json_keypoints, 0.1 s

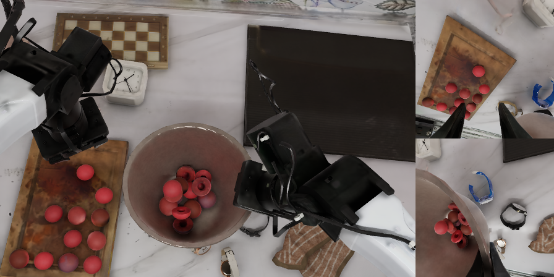R 232 -138 160, 30 26 -92, -18 -93 -32, 8. L 318 135 138, 6 -2 -100, 43 -90 4, 46. Camera -4 -7 863, 42 -9 -90, -4 -100 8
{"right": {"points": [195.4, -168.3, 269.6, 234.3, -124.6, 164.0, 229.3, -150.6, 155.0]}, "left": {"points": [310.9, 137.0, 258.1, 331.9, 105.3, 139.6, 303.2, 164.9, 137.1]}}

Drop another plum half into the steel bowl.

{"right": {"points": [195.5, -168.4, 269.6, 233.7, -128.4, 162.7, 230.1, -147.0, 156.3]}, "left": {"points": [324.4, 140.0, 198.3, 340.2, 107.9, 78.9, 311.5, 169.1, 77.8]}}
